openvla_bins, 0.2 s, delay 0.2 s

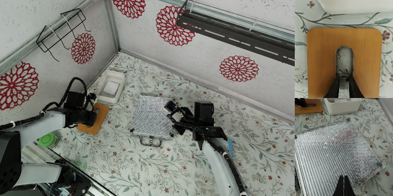R 100 84 694, -58 -13 80, 58 -76 30, 0. L -284 100 803, 12 14 98, 95 26 -15, 17. Camera 764, -1 -49 -87

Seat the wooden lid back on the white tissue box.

128 128 128 129 128 128 0 128 116 107 127 128 128 96
